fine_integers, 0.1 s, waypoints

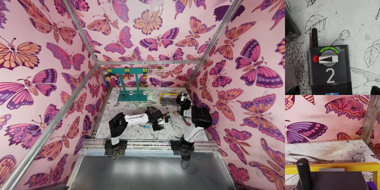R 472 -385 121, 98 -13 -16, -13 -99 1, 64. L 162 -99 68, 1 -44 -90, -100 -2 0, 84. Camera -107 35 872, 63 3 -78, 2 -100 -2
47235,-38511,12098,23223,-1502,19700,6391,16175,-9863,6781,19865,-19460,4617,8435

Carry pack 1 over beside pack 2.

46351,-38029,11579,25172,-1907,18295,4946,16760,-11051,2669,20715,-19135,4581,8566
